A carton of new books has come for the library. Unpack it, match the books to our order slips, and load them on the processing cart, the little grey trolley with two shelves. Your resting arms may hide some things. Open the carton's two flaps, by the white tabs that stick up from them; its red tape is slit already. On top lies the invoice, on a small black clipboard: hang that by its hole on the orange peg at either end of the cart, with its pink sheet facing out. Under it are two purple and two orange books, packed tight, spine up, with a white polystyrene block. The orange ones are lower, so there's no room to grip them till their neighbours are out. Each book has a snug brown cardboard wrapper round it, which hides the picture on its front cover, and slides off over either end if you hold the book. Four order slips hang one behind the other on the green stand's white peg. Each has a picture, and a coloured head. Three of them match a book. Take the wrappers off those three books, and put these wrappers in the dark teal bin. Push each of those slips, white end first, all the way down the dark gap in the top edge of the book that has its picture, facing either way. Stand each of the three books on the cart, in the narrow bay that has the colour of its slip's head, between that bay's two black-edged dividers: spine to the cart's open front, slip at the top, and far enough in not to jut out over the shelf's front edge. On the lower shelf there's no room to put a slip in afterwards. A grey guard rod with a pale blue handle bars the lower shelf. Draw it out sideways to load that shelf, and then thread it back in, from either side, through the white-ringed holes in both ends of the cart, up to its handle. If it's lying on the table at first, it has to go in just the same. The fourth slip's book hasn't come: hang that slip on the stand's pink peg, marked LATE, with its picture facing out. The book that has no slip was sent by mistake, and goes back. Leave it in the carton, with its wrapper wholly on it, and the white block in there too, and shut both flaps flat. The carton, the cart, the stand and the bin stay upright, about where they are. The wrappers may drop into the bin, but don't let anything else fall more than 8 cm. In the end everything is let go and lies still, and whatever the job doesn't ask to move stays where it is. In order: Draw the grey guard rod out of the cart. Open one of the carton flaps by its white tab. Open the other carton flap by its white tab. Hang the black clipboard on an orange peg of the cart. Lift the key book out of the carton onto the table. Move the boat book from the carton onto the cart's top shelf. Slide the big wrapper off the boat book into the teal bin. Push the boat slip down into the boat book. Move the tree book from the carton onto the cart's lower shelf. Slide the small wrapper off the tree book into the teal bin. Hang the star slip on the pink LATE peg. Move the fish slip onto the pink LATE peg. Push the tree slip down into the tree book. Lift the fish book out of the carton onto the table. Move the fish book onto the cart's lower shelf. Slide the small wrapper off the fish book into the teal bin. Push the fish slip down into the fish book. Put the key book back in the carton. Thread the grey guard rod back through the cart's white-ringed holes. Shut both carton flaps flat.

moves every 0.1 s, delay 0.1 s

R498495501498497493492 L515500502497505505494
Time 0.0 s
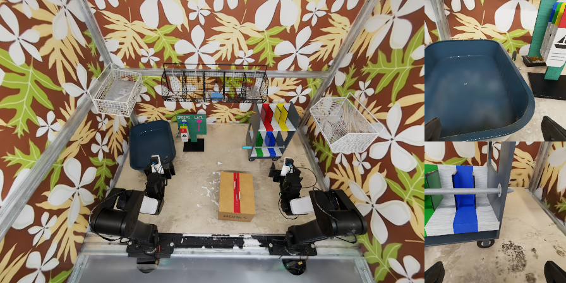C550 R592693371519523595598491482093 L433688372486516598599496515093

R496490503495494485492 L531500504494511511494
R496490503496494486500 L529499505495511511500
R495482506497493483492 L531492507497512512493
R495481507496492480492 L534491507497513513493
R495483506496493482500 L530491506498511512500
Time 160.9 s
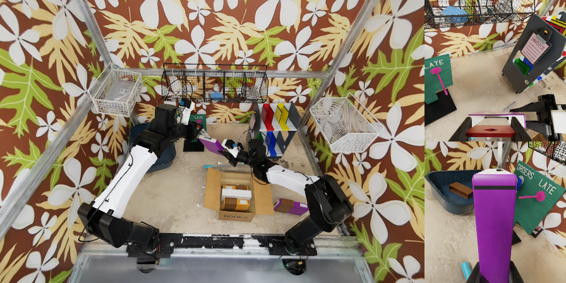C550 R509667376418525552545471584022 L485628378557545568582474449035

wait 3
L501502501499500500490
L502505501498500500490
L504507502
L505510503497501501490
L506512504496501501490
L506514505496501501490
L505514505496501501490
L505513505496500501490
L504512505496500501490
L504512505496500501490
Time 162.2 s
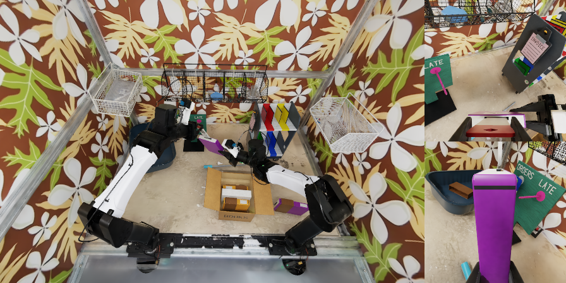C550 R509667376418525552545471584022 L485628378557545568582474449035

L504512505496500501490
L504511505496500501490
L504509503497500501490
L503505501
R500498500
R500498500
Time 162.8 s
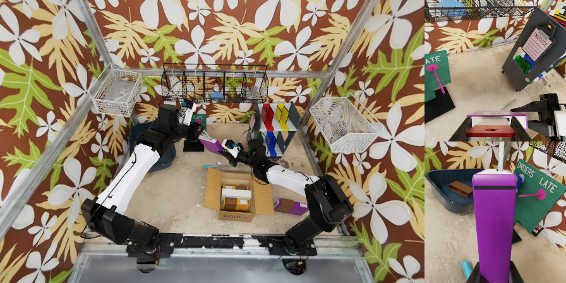C550 R509667376419526552545472585022 L486631379557548567582473449035

R500498501
R500498501
R500498500
R499498500
R500498500
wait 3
L502503501502499500490
L504507502503499500490
L506512502504499501490
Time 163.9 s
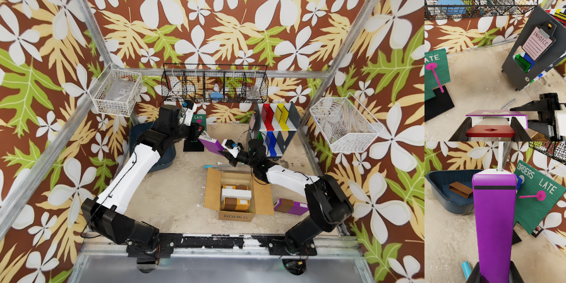C550 R509667376418525552545471585022 L487632379557548566582473449035

L507515502504498501490
L507513502505498501490
L506513501506498501490
L506514500505498501490
L505514499505498500490
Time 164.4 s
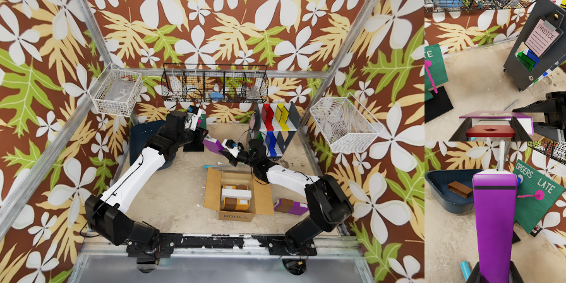C550 R509667376419525552545471584022 L491639379556548568583476449035

L503508499504499500490
L502506499504499500490
L501504498503499500490
L502505498503499500490
L501503498503500499490
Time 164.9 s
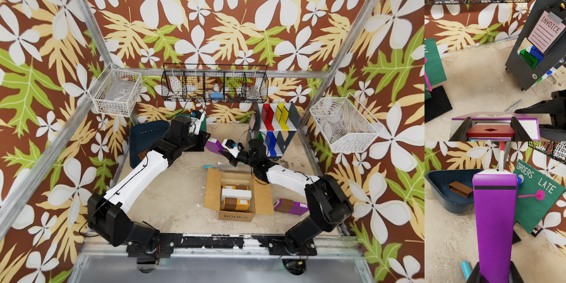C550 R509667376419525552545471584022 L493644379554548569584478449035

L501504498
L501505498
L502507498
R499499499 L501507498
R498498499 L501506498
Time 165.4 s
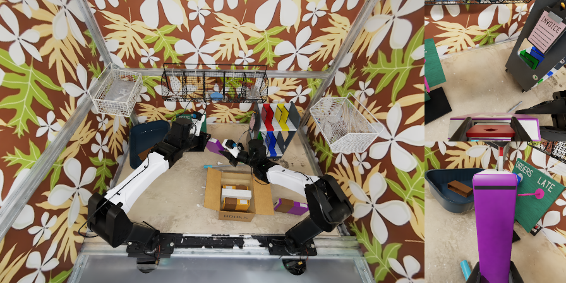C550 R509667376419526553546471584022 L493645380554546570583479449035

R498497499 L500505497
R498497499 L500505497
R498497499 L500505497
R498497499 L500505497
R498497499 L500505498
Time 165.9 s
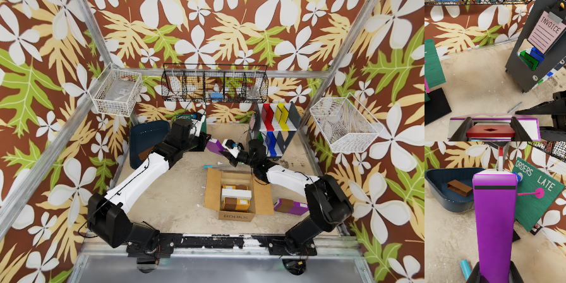C550 R509668376419526553546471584022 L493645380555545571583479449035

R498497499 L500505498
R498497499 L501505498
R498497499 L501504499
R498497499 L501504499
R498497499 L501504499
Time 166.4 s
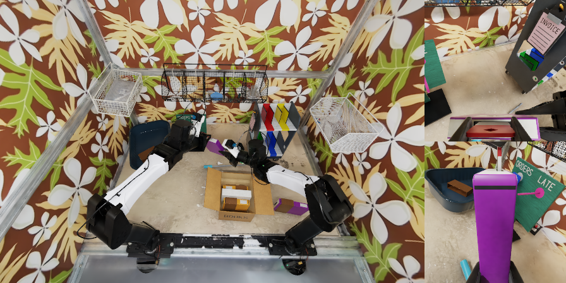C550 R509668376419526553546471584022 L493645379555544571583479449035

R498497499 L501504499
R498497499 L500504499
R498497499 L500504499
R498497499 L500504499
R498497499 L500504499
R498497499 L500504500
R498497499 L500504500
R498497499 L500504500498500501524
R498497500 L500503500498500501524
R500498501 L499502500499500501517
R505502506499504499490 L499497501
R505502506500504499490 L500497501
